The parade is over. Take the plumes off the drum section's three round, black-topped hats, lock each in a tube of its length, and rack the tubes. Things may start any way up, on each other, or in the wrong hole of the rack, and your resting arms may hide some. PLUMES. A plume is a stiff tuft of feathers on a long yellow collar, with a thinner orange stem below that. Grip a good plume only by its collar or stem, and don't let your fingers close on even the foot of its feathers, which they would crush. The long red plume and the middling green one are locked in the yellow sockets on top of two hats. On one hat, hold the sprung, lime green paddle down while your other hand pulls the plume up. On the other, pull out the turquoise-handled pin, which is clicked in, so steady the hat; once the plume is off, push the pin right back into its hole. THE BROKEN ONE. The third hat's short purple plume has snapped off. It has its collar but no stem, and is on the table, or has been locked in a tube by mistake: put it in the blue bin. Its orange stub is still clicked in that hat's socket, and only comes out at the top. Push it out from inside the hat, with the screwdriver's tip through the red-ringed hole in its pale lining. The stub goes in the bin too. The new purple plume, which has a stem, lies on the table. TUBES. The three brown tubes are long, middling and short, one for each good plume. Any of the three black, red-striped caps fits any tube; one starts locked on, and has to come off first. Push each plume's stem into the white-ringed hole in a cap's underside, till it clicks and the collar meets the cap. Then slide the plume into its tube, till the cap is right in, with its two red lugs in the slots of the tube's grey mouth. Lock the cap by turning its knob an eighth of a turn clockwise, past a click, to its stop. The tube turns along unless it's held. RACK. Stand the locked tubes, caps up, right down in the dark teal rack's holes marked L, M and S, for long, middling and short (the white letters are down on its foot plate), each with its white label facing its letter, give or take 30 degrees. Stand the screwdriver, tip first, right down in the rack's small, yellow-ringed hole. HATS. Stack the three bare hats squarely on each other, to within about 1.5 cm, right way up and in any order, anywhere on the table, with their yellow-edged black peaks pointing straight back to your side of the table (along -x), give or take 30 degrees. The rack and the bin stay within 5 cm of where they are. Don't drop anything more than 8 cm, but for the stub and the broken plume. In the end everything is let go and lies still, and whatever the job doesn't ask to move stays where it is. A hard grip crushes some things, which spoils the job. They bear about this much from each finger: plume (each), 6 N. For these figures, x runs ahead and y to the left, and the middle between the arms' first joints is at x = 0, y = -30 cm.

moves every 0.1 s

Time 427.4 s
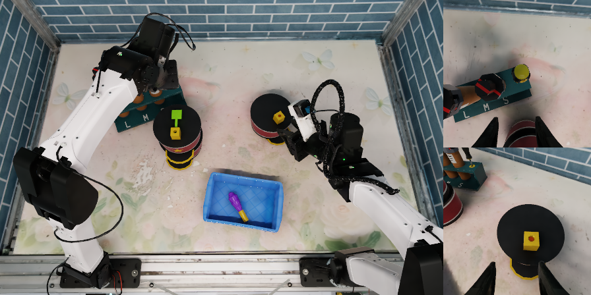C568 R540682340448552568580502560045 L460668369498585552600498508041

R509507512502508500500 L501496522505505502500
R509507511502507500500 L501494522506505501500
R508508510502507500500 L500496520505504501500
R508508510502507500500 L499498518505504501500
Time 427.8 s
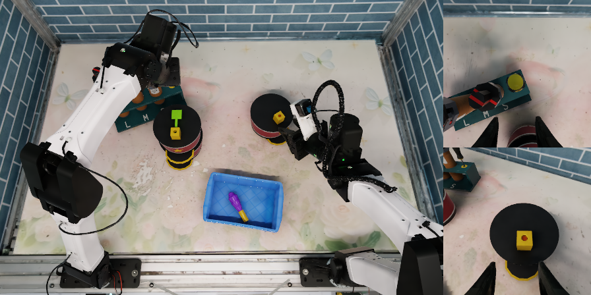C568 R541684341451551570583502556045 L461668372499585553600500503041

R507507509502507500500 L499497518505503501500
R506505508502505500500 L499496516505502500500
R505503507502504500500 L498493515505501499500
R504503506502504500500 L498493513505501499500
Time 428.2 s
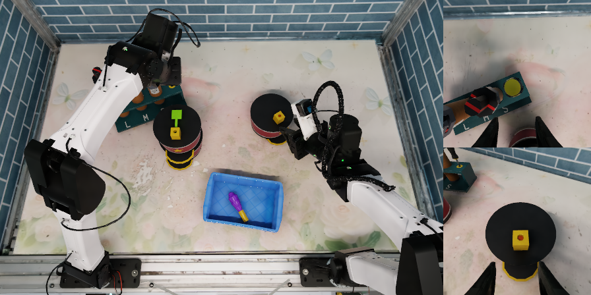C568 R542684342453551572584501554045 L461669373499585553600501501041

R504503505502504499500 L497493512505500499500
R504503505501503499500 L497495511505500499500
R502503504 L497495511505500499500
R501501503 L498495510504500499500
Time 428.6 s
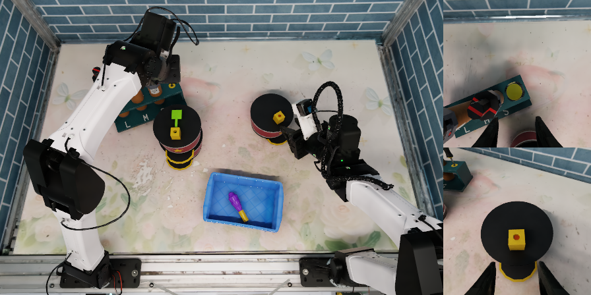C568 R543686343455551573585501552045 L461668375499584555600500501041

R501499502 L499497507503500500500
L501498504
L501499502
hold
